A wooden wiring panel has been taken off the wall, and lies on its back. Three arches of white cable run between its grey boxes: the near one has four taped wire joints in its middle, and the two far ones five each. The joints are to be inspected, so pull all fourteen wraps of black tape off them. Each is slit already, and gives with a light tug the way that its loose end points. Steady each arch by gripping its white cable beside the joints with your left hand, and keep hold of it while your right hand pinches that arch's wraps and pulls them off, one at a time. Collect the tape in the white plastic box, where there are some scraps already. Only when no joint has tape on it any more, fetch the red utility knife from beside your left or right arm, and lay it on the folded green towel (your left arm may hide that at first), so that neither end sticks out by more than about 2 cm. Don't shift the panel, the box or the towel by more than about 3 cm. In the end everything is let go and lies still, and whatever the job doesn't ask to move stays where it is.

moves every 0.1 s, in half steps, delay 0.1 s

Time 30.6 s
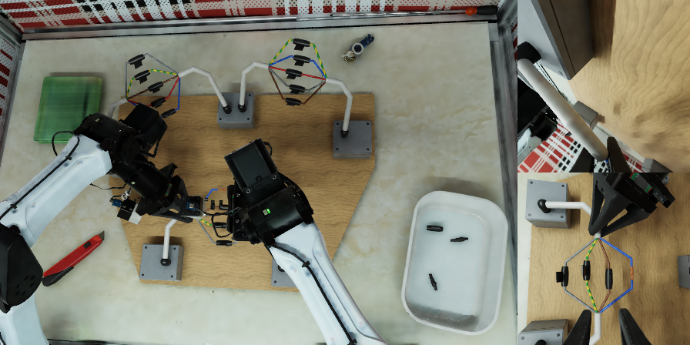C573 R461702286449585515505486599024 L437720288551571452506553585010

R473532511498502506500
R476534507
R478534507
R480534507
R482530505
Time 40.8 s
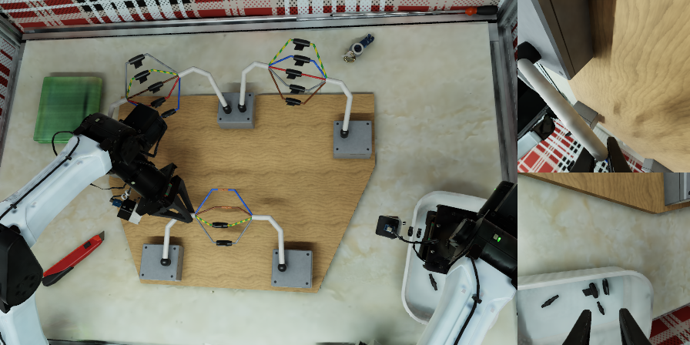C573 R543710275484595528524477594024 L437720288551571452506553585010

R405488476487498513500
R403494481487500515500
R403500481487502517500
R403508481487502517500
R405512480485504517500
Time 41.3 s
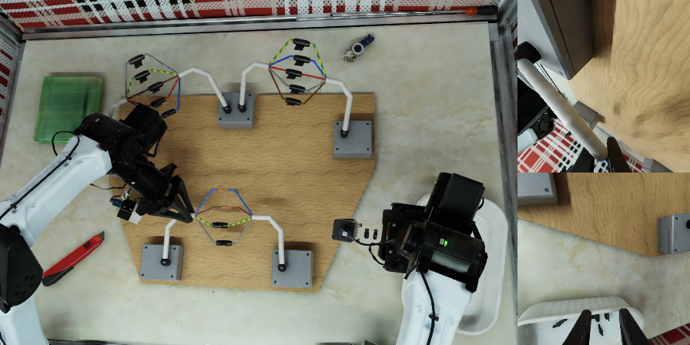C573 R525704276477594527516476596024 L437720288551571452506553585010

R407512482487504515500
R409510486487504515500
R409510488489506513500
R414510492491506512500
R414512496492506510500
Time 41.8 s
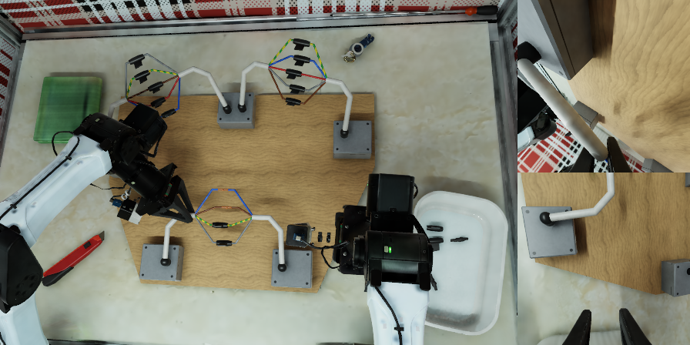C573 R505702274469592524511479597024 L437720288551571452506553585010

R416512498492506510500
R418510502492506510500
R418512504494508508500
R418512508494508508500
R418514512494506506500
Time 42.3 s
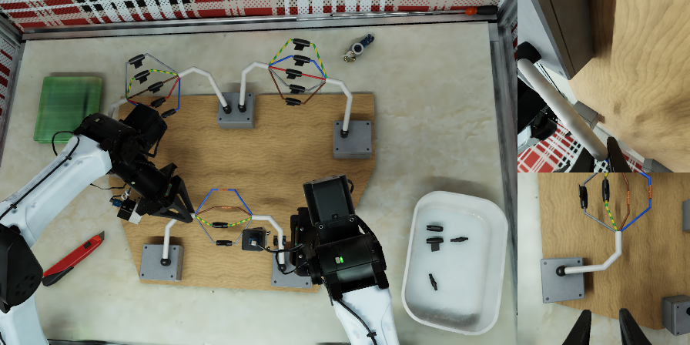C573 R486701274460589522508479598024 L437720288551571452506553585010

R421514516496508506500
R419510520500506506500
R415504524502506506500
R415508530504506508500
R423512532504506508500
